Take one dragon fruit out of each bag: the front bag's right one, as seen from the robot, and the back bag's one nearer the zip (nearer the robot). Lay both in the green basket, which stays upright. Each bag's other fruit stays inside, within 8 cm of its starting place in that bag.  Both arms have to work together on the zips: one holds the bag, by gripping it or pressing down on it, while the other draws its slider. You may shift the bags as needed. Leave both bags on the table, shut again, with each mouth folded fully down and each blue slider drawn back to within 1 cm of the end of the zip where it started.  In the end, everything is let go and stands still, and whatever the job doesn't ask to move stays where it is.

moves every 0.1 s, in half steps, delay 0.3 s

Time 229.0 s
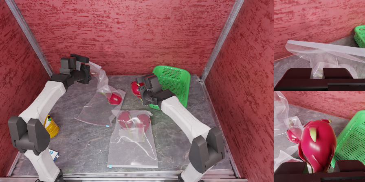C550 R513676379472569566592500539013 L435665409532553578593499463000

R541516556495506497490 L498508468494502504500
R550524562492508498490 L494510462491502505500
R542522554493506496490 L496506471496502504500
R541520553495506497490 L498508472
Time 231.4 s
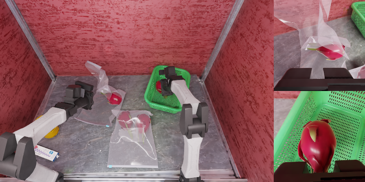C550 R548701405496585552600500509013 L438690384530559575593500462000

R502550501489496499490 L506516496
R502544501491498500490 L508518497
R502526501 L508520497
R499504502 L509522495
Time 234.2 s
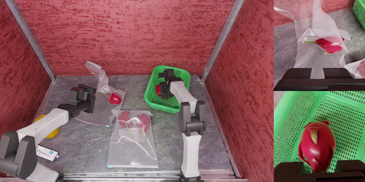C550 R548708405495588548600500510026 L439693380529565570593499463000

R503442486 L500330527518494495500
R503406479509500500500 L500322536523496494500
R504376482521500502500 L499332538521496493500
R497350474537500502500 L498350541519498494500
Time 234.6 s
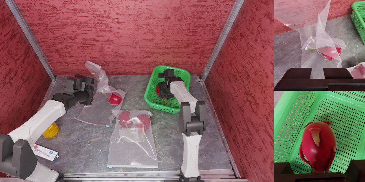C550 R548708404496589546600500510040 L439676382527565571594500465000

R492348458545500504500 L496360545517498493500
R469394458536494504492 L498374544517500493500
R444440464521488503492 L495384542517498493500
R430482474510484503500 L491402536516498495500
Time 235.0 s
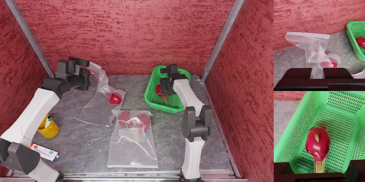C550 R549690401495582556600500510040 L441651388528558577594500465000

R419508478504482502491 L496428536514500494500
R418506482505482503488 L498450535513500495500
R412496484509482504500 L501462534512500495500
R434492485507486504500 L497472523509500495500
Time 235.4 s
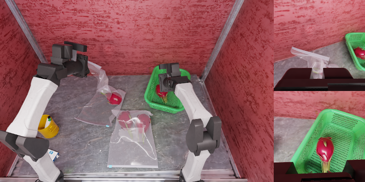C550 R541677398489572569599500516027 L442635395528552581594501466000

R435492483507486504489 L499476524509500495500
R429490485509486504490 L504476529512500495500
R414490484509482504500 L508476538514500494500
R433494483505486503500 L506480528512500495500
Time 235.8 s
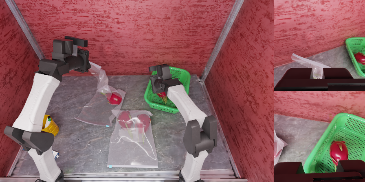C550 R528677398481568571597500526016 L443632400529549582594501466000

R435496483505486503489 L509482527512500495500
R429494490507486504491 L509480531512500495500
R419496489509484504500 L510486534512500495500
R431502491505486503500 L507492530509500495500
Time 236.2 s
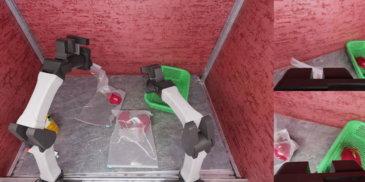C550 R516675398473564572594500535005 L444632405529545585594501467000

R461510492500492500500 L513492533511500496500
R486516497 L515492537511500496500
R493516501 L517496537511500496500
R493516501 L513494524506502496500
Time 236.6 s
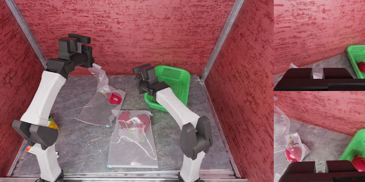C550 R505672396465558573590500543000 L446632412530539587594501467000

R493516501 L509486518508500497500
R493516501 L509478518511500496500
R493516501 L510474521512500495500
R493512501 L509480518509500495500
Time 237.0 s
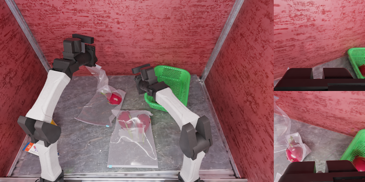C550 R505672396465558573590500543000 L449635417531538587594500467000

R496506500 L507482517508500497500
L507480517510500498500
L509474518511500496500
L505472512511500496500
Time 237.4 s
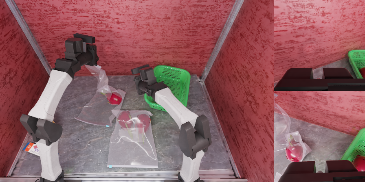C550 R504674396466560572590500543000 L450635419531535588594500467000

L504474506508500497500
L501476503505500498500
L500478500
L500478500
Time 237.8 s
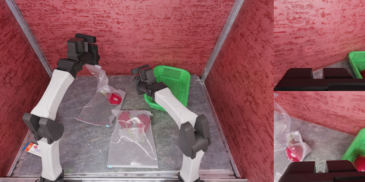C550 R504674396466560572590500543000 L451635422532532589594500467000

L500480500
L500482500
L500490500
hold
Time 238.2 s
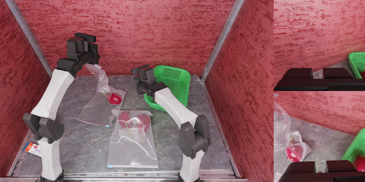C550 R504674396466560572590500543000 L451633422532531590594500467000

hold
hold
hold
hold
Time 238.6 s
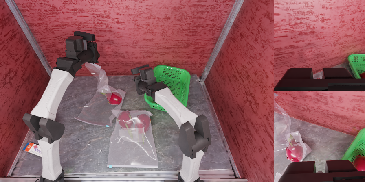C550 R504674396465560572590500543000 L451632422532530590594500467000

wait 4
L498516499
L498534499497500501500
L496556494491500505500
L491550487489500504500
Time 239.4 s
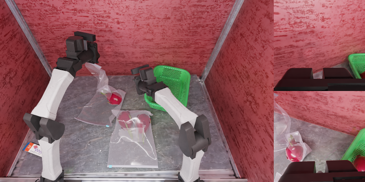C550 R504674396465560572590500543000 L451632423532529590594500467000

L490530484
L488520483499500502500
L482508469496500503500
L477490460496500503500
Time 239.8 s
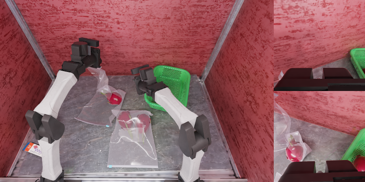C550 R504674396465560572590500543000 L452646424531536588594500467000

L471476446496500503500
L467476435496500504500
L466482428493502505500
L463488426491502505500
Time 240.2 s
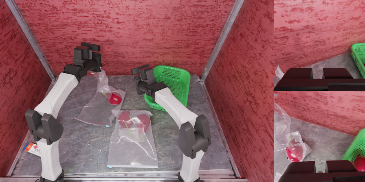C550 R504674396465560572590500543000 L451651421531542585594499467000

L461498425490500506500
L461506425490500506500
L461510425490500506500
L461516425489502508500
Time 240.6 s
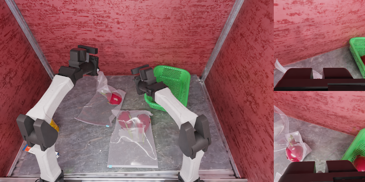C550 R504674396465560572590500543000 L448652411529549582594499467000

L466526425490502506500
L470534425490502506500
L475542428490502506500
L480546432493502505500
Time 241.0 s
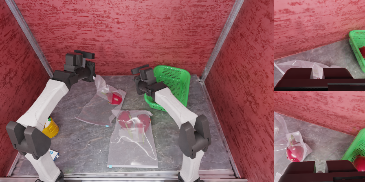C550 R504674396465560572590500543000 L444654402528554579594499467000

L483554445
L483558454
L485562459
L487564458
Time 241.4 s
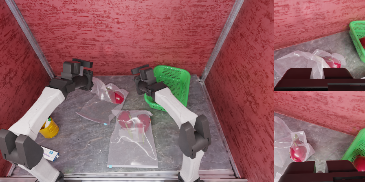C550 R504674396465560572590500543000 L441662391527559576594499467000

L491564460
L496562462
L502560465
L503562466
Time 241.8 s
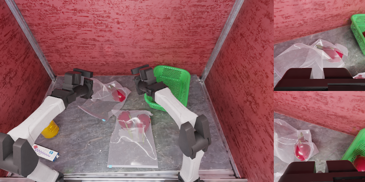C550 R504674396465560572590500543000 L440673387527560576594499467000

L502560468
L501552471
L499538475
L498530481
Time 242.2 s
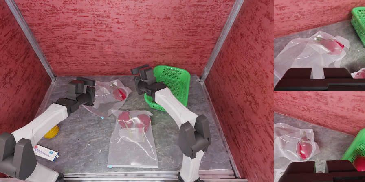C550 R504674396465560572590500543000 L442685384528560575594500466000

L497528483
L497528483
L497524483
L497526483
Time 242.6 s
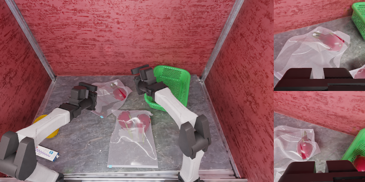C550 R504674396465560572590500543000 L442690383528559576594500466000

L496528485
L497534483
L497536483
L497536483495498502500
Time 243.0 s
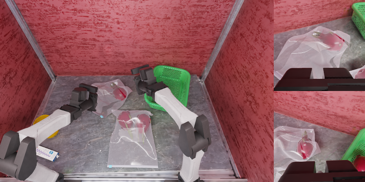C550 R504674396465560572590500543000 L443692383528558577594500466000

L495534482495498502500
L495530484495498502500
L495526484495500502500
L495526484
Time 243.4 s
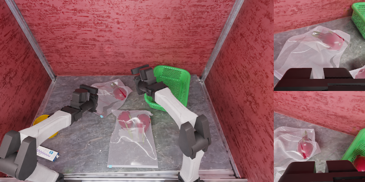C550 R504674396465560572590500543000 L443693382528557577594500466000

L494524486
L495524484
L495520487
L497510492
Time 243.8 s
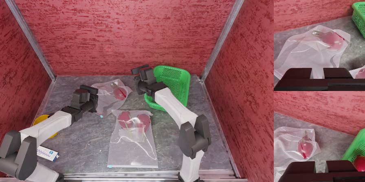C550 R504674396465560572590500543000 L443694382528558577594500466000

hold
hold
hold
hold
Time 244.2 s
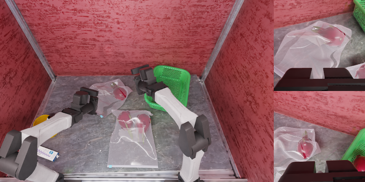C550 R504674396465560572590500543000 L443697380527560576594500466000

hold
hold
hold
hold
hold
L499496502
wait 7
L508508497
L514520494
R475508514504498502500 L516530490
R449516531505496503500 L516536486
R430528543507494504500 L513538487495498502500
R448538533 L509534491495496502500
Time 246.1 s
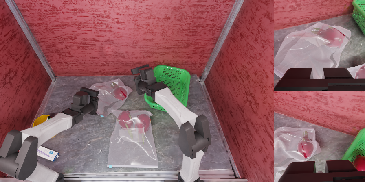C550 R504674396465560572590500543000 L444697381528557577594500466000

R453550532498498499500 L504532491492496503500
R448542541502498501500 L503530495492496503500
R434538552506496505500 L503528495493498501500
R452536534 L503528495493498501500
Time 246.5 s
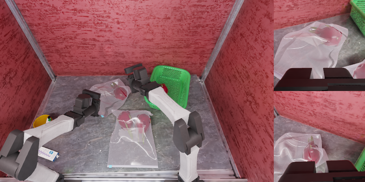C550 R494675401460556573588500548000 L446699379528557577594501465000

R453542532499496502500 L497514492491504500500
R445540540502496501500 L490494488490508497500
R431542549505494503500 L487472489489512495500
R448544533 L493458501499512493500
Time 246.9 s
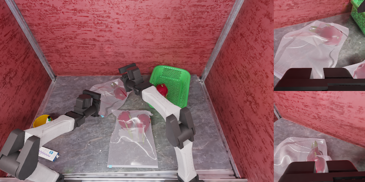C550 R485678407457552574586500550000 L446700379528558577594501466000

R449550531500496500500 L497436505505516489514
R445546540502496501500 L499424497507522486509
R434546548505494503500 L495420488505526485507
R452548530 L499426497509522487495
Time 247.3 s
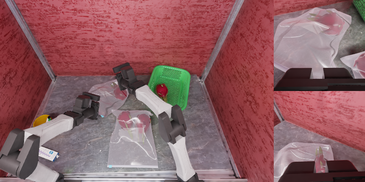C550 R475681413454549574585500553000 L443704374529567569593497464001

R476548513 L503436486506528483519
R493536505 L501444471503532484514
R499524506 L497448465502532483507
R501524507 L503450479507526486500
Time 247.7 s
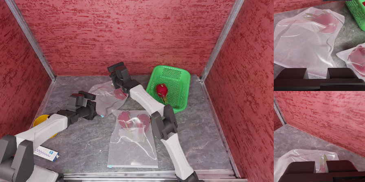C550 R466684419451545575583500555000 L442700370538568563590491457012

R502530505 L504456482507524486515
R502530505 L503464481505522489515
R503526504 L499464479505520489505
R503514504 L499464484507518490500
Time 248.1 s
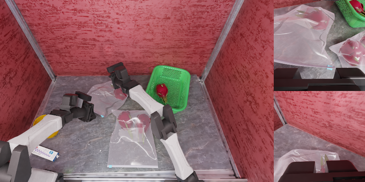C550 R466684419450545575583500555000 L441698364550568554583482447031

L498464486507516490500
R504494502 L497468487506516492500
R504496502 L497470487506514492500
R502496501 L498468490508514493500
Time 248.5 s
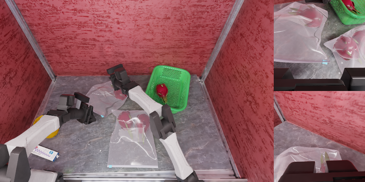C550 R465688419451547574583500555000 L440697361555567549579478442036

R502496501 L498466495510510494500
R502496501 L498468499510508494500
R500496500 L498468504511506496500
R500496500 L497472505509504495500
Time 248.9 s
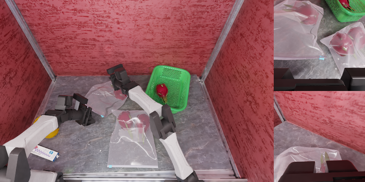C550 R465688419451547574583500555000 L440697358559567545575475439036

L497472505511504496500
L497472505511504496500
L499476506508502497500
L500482504
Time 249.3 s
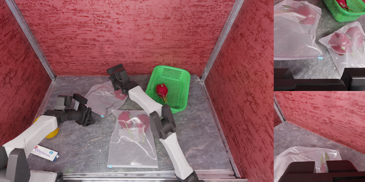C550 R465688419451547574583500555000 L440696357560566544574474438036

L500488504
L499490506
L499490506
L500494504
